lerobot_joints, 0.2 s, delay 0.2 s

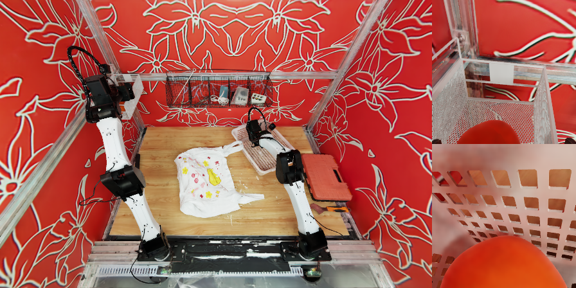R joints 17 153 131 -34 37 64, 624 -223 40, 61 -44 -66, -74 -60 -29, 70. L joints 22 123 145 -33 12 2, 567 496 447, 97 16 -18, 17 -99 1, 81. Camera -126 68 875, 64 1 -77, 0 -100 -1
{"right_j1.pos": 16.9, "right_j2.pos": 152.8, "right_j3.pos": 130.9, "right_j4.pos": -34.2, "right_j5.pos": 36.7, "right_j6.pos": 63.6, "right_grip.pos": 75, "left_j1.pos": 21.8, "left_j2.pos": 122.7, "left_j3.pos": 145.1, "left_j4.pos": -33.2, "left_j5.pos": 12.4, "left_j6.pos": 2.5, "left_grip.pos": 87}

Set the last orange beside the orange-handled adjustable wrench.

{"right_j1.pos": 24.3, "right_j2.pos": 133.2, "right_j3.pos": 123.6, "right_j4.pos": -43.9, "right_j5.pos": 41.7, "right_j6.pos": 70.7, "right_grip.pos": 60, "left_j1.pos": 21.7, "left_j2.pos": 122.0, "left_j3.pos": 144.9, "left_j4.pos": -30.3, "left_j5.pos": 12.3, "left_j6.pos": 2.4, "left_grip.pos": 89}
